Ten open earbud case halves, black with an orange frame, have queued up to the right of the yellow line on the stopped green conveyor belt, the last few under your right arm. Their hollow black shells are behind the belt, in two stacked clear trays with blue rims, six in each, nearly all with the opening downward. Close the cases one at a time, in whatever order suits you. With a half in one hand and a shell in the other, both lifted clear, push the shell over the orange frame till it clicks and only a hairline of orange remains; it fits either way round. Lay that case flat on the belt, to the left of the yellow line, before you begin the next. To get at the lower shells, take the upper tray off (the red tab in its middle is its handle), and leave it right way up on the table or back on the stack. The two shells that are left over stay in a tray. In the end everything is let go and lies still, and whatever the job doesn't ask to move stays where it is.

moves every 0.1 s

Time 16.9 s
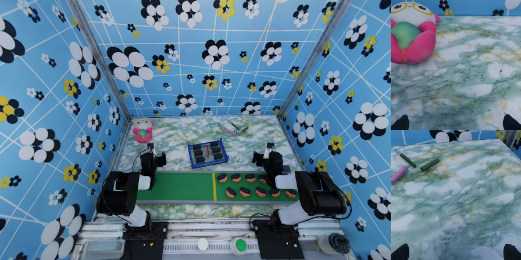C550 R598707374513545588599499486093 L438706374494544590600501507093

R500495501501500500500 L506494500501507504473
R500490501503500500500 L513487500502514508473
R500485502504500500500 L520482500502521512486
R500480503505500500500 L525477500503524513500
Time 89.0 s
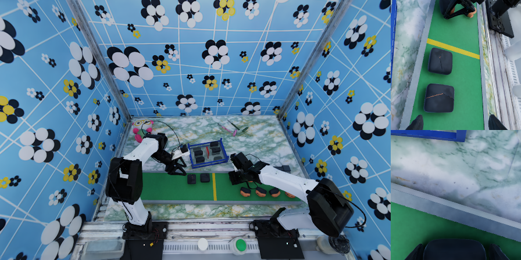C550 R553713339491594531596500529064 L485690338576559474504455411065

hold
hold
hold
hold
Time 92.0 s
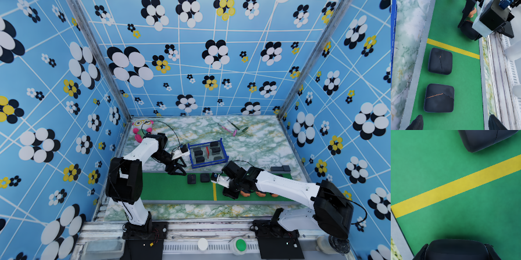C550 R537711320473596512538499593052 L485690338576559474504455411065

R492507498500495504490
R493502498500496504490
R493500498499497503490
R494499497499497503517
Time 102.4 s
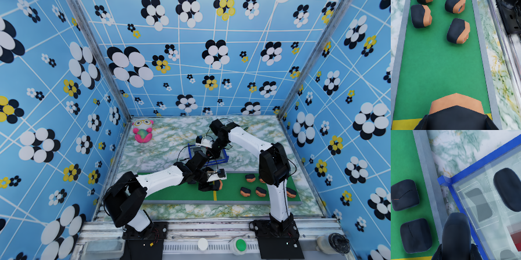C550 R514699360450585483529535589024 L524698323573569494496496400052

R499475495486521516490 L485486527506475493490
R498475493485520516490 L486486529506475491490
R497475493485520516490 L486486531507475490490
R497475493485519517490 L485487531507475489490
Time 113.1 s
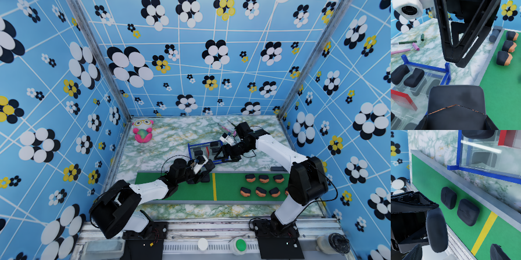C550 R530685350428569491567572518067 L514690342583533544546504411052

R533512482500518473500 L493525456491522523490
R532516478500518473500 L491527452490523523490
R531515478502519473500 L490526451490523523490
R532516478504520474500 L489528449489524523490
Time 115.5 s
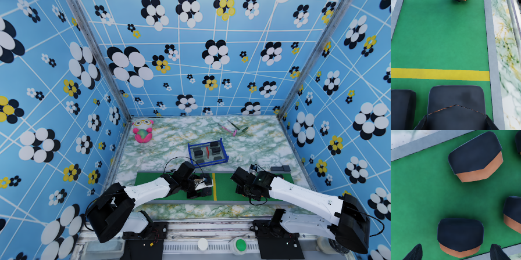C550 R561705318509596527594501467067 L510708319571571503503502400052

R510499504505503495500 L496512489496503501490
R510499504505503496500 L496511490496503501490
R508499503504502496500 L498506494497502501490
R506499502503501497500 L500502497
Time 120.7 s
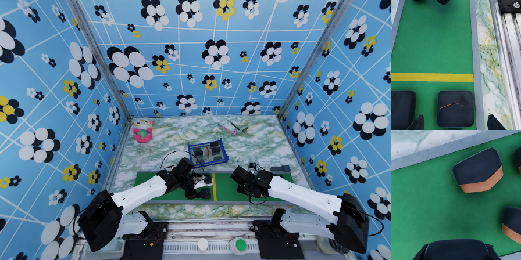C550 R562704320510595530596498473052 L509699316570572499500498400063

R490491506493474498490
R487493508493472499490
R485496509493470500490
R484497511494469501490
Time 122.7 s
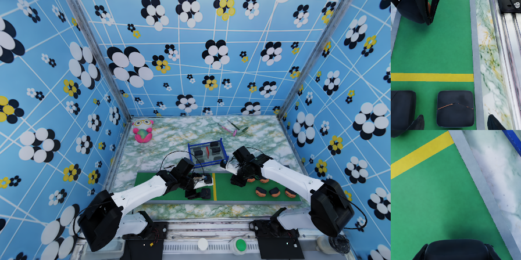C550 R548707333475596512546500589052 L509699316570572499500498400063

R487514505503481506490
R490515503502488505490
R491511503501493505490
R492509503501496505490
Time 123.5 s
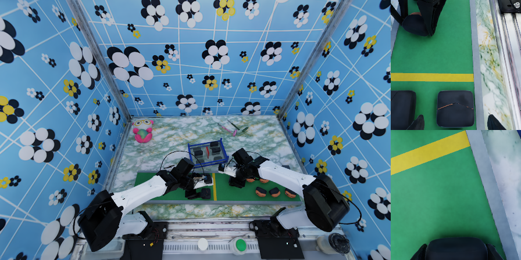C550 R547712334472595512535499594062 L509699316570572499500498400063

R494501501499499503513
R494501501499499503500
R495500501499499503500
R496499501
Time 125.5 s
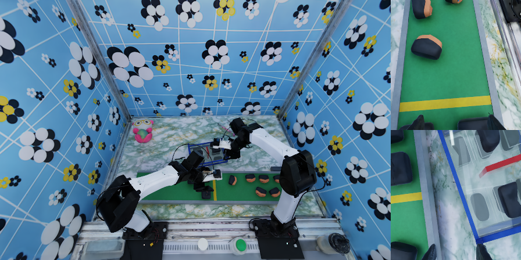C550 R538694363459591499513507599039 L520697324570572494491500400063

R490500529496486507500 L525506509498509502500
R490502527496486507500 L526507508498510502500
R489503527496486508500 L527507509498510502500
R490505527497486509500 L528509508498510502500
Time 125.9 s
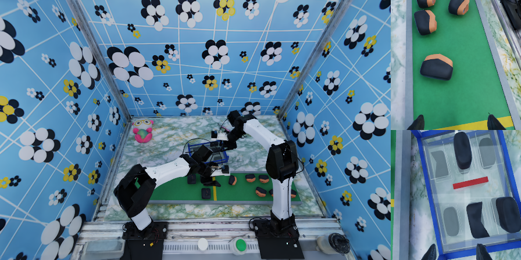C550 R534696377453588494500507600039 L530698329569571488483501402063

R490506524498487510500 L528510508498510502500
R492506521498488510500 L526511507497509502500
R494504510497491507500 L517511502497507502500
R494502506497492507500 L513511500497507502500
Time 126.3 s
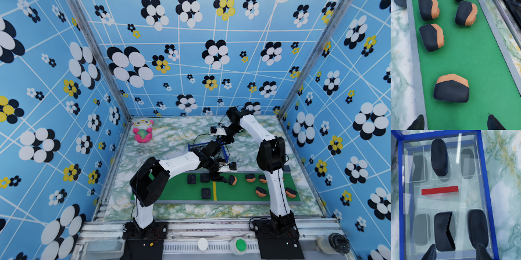C550 R532699387446584491489504599039 L539699334569571484475502403063

R494502503497493506500 L511511499497506503500
R495502504498494506500 L513511500497506502500
R497504503498495506500 L510511499496505503500
R498504500497496505500 L507511497496504503500
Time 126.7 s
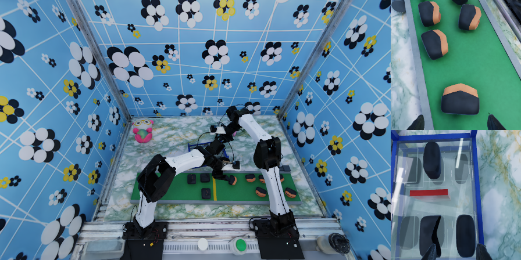C550 R530701391442581490484501599039 L544701336568571481471502404063

R497502500497497504500 L506510497496504503500
R497501500497497504500 L505510496496504503500
R497501499497498504500 L505511496496504503500
R498502499497498503500 L505511496496503503500
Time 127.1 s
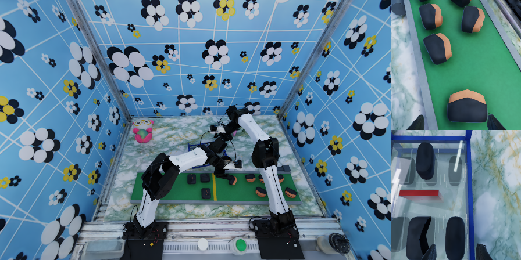C550 R530702394439579490481498598039 L546701338568571479469502405063

R499502497496498502500 L503510495496503503500
R498500496496499502500 L501509494496502503500
R499500492495499501500 L499508493497502503500
R500499490495500501500 L498508493497502503500
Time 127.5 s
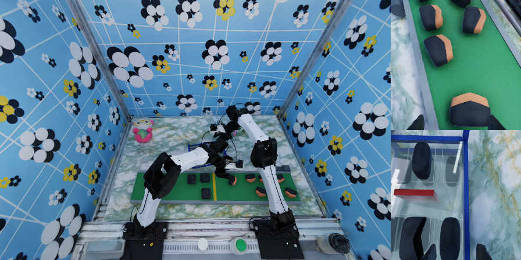C550 R529702395438578490480497598039 L547702338567571479467502405063

R500500491495500501500 L498508493496501503500
R500500491495500500500 L498508494496501503500
R500497493496500500500 L498507495497501502500
R500497495 L498505496
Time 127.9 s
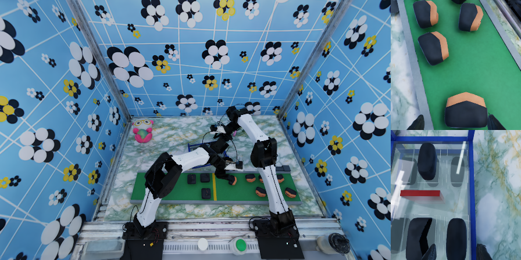C550 R529702393438577487480500598039 L547703337566571476467500406063

R500497498 L499502497
hold
R500504499
R500505500
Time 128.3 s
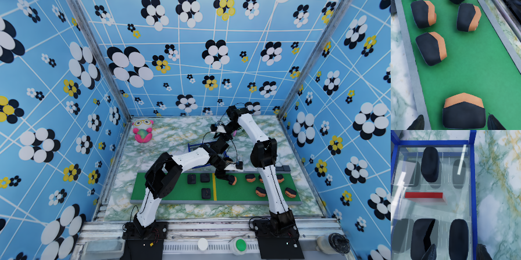C550 R529702393438577486480501598039 L547703336566571476466499406063

R500503501
hold
hold
hold
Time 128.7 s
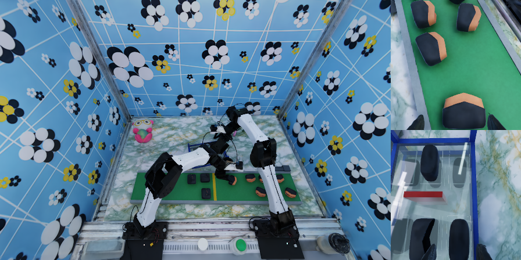C550 R529703393438577486480502598039 L547703336566571476466499406063

hold
hold
hold
hold
hold
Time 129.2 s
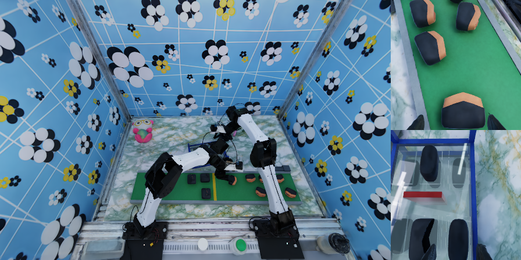C550 R529702393438577486480502598039 L547704336565572475466499406063

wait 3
R501500500 L500499498
R502499501501501500500 L500499495
R503499502501502500500 L500499492500501500500
R503499502 L502496494
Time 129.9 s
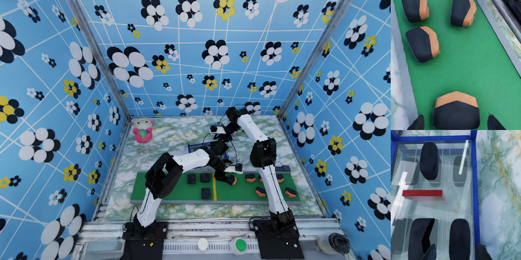C550 R530704393438577485480503598039 L546706334564572474465497406063

R502493503502502501500 L503492498
R501490503503502501500 L502492501
R501489502503502501500 L501492502
R501488502503501501500 L501492502
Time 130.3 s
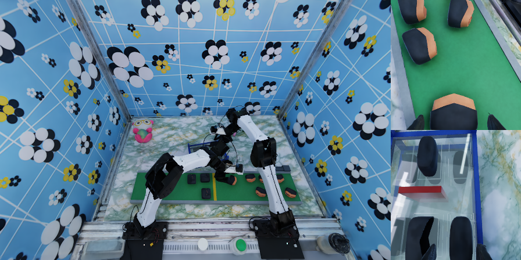C550 R530706393438577484481505598039 L547706333564572473465497406063

R500484503504501501500 L501492502
R500486503504500501500 L501492501
R500491502 L501493501
R500497501 L501493501
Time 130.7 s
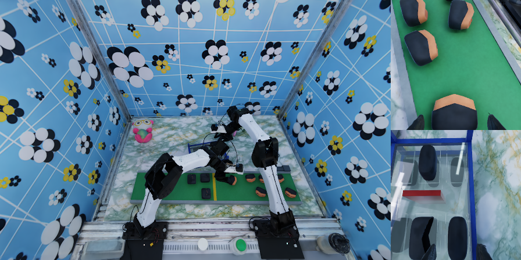C550 R530702393437577488482501598039 L547705334565572474465498406063

L501496501
R500502500
R500503500
R500503500
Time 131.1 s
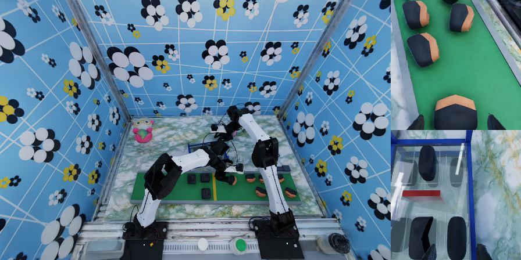C550 R530701394437577488482500598039 L547704334565571475465499406063

R500503500
R500504499
R501506498
R501506498
R501506498
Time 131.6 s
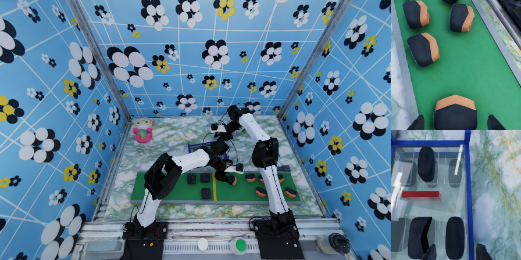C550 R530701394437577489482499598039 L547704334565571475465498406063

R500513498 L500507501
R500518498 L500512501
R500519499 L500513501
R499514501 L499518500
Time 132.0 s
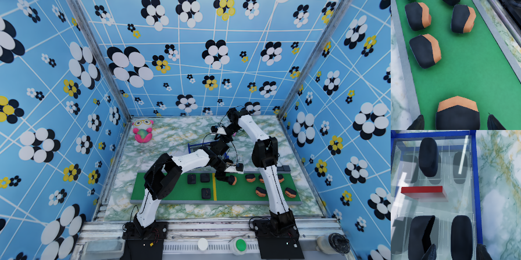C550 R530706393438577486482503598039 L547704334566571475465500406063

R498509504 L498520499
R499509503 L498522499
R498506503 L498523499
R498505503 L498524499
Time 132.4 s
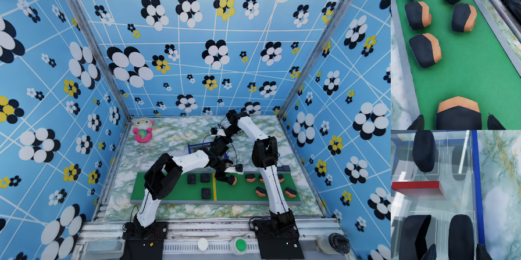C550 R530709393438577486482504598039 L548705334567570476465501406063

R499505503 L498526499498500503500
R499502503 L497525498498500503500
R500502502 L497523498498500503500
R501502501 L497521499498499503500
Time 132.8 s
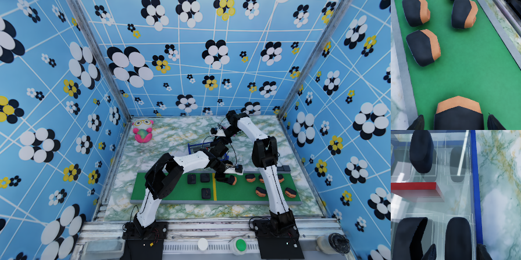C550 R530710393436576486481502598039 L548707334567570476465501406063

R502502501 L498519499498500503500
R502502501 L497519499498500503500
R503502500 L497519498498500503500
R502502500 L497519498498500503500
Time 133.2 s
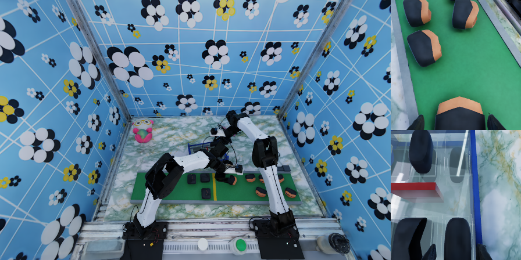C550 R529710393436576487481501598039 L548708334567570476465502406063

R502502500 L497519498498500504500
R502502500 L497516498498500503500
R502502500 L497510499
R502501500 L498503500
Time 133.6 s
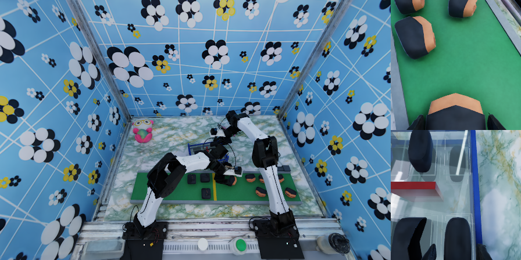C550 R529710393437576487481500598039 L547712334565571475465498406063

R502501500
R502501500
hold
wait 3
R502501500499501499473 L500500501500500500475
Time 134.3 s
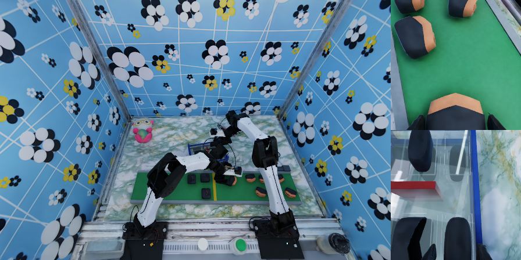C550 R530710393437577488481500598033 L547712334565571475465499406058

R502501500499501499473 L500500500500500500475
R501500499498501500486 L500499500500500500486
R501500498498501500489 L500500500500500500486
R501500498498501500489 L500500500500500500486
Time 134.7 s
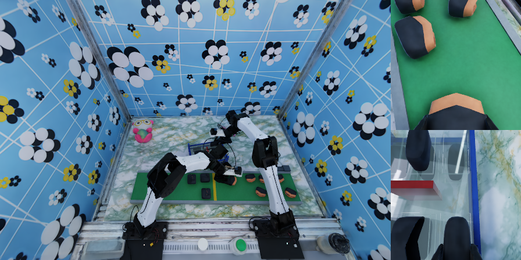C550 R530711394438577488481500598024 L547712334565571475465499406052

R501501498498500500489
R501495498 L501494500
R501489498 L500488500
R499481500 L500479500
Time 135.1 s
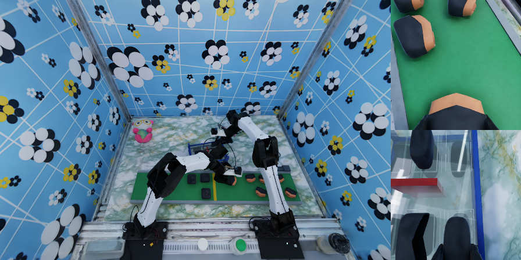C550 R532709393440579487483503598024 L547712333565572474465498406052

R495473502 L501470501
R490473499499501505490 L499464504501495500490
R487480492494503506490 L497460506502490499490
R485486485489507507490 L491462508503484499490
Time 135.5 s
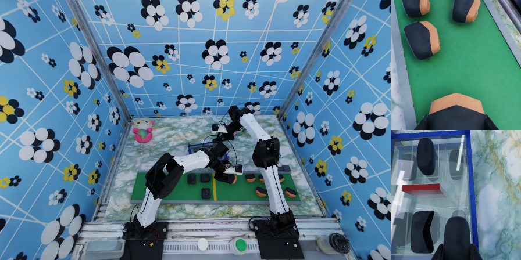C550 R533703393440579488487505599024 L546707334565573478470498405052

R482481482488509509490 L488466510503479498490
R478475480487512512490 L484477511503475498490
R474464484490513514490 L484482514504472497490
R471461485491515516490 L484483516505470494490
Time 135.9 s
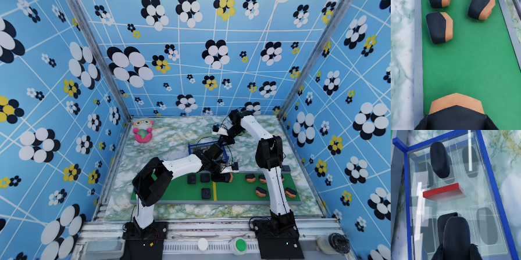C550 R533702385438576481502525597024 L539704335566574493491498400052

R468464483490515517490 L484480518507470492490
R466469479488516517490 L484477519508469489490
R464470479488516518490 L484474520509470488490
R465470480487516518490 L483473519509470486490
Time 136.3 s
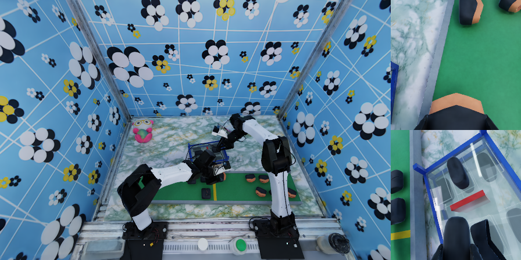C550 R530700375431570481519543588024 L531704336567573515519502402052

R465469481488515518490 L482473519510470485490
R466469481487515518490 L480474518510470485490
R467470478486514518490 L478474518510470484490
R468469477486513518490 L477473518511471483490
